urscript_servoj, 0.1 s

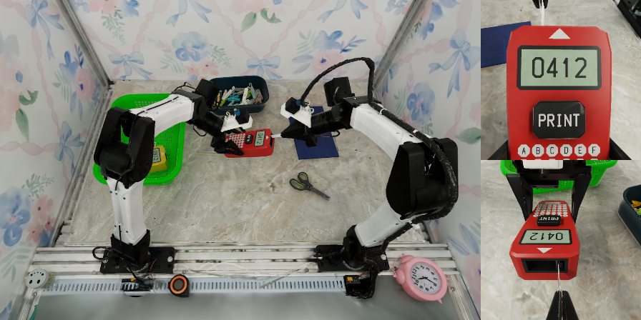R joints 10 91 68 -43 -49 -60, 326 -123 183, 14 79 -60, 99 -17 0, 0. L joints -24 114 85 -43 50 67, 332 9 130, -15 -78 -61, -98 18 2, 71. Camera -182 29 842, 53 -2 -84, -1 -100 1
servoj([0.1771, 1.5915, 1.1869, -0.7438, -0.8471, -1.0422]) # right
rq_move(255) # right
servoj([-0.4226, 1.9835, 1.4789, -0.7530, 0.8670, 1.1647]) # left
rq_move(60) # left

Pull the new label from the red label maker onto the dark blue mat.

rq_move(90) # left
